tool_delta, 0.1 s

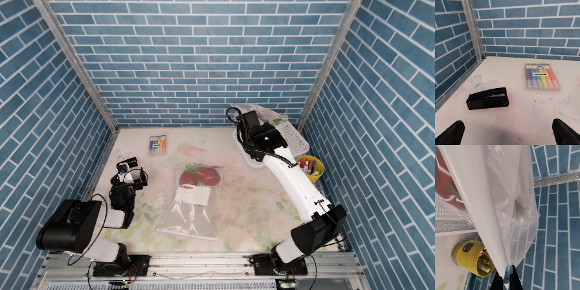R 209 546 508, 56 46 69, 46 -87 20, 7. L -398 774 481, -24 17 96, 97 5 23, 94. Camera 889, 0 77 64, 100 0 0

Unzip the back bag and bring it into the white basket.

R492500508497496499493 L500500500
